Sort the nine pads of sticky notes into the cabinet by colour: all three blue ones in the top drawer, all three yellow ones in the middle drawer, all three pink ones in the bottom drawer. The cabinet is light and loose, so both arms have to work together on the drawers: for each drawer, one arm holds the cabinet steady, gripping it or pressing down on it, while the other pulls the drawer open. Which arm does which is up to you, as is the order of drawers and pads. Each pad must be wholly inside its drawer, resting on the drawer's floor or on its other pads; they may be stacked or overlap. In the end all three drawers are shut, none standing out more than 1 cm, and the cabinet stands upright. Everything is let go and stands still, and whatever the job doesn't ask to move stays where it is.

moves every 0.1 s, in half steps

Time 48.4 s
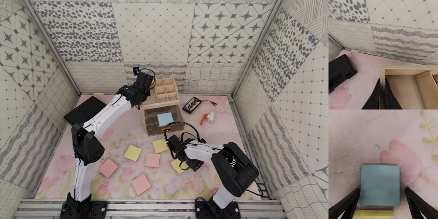C551 R544714339540587529562498422093 L469650412482552584598501521010

R498500511
R501500508
R500500506
R500500506
R500500504
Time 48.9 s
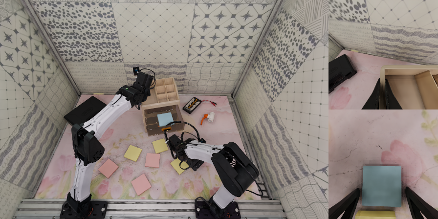C551 R543714340539587530563499422093 L469650412482552584598501521010

R500500504
R499500503
hold
hold
hold
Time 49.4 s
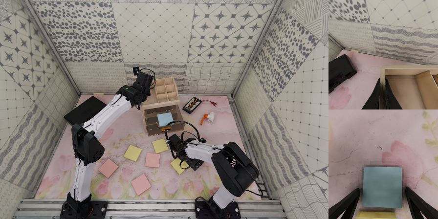C551 R544714340539587530563499422093 L469650412482552584598501521010

R497500499498502501460
R497500499498502501460
R497500499498502501460
R497500499498502501460
R497498499498502501460
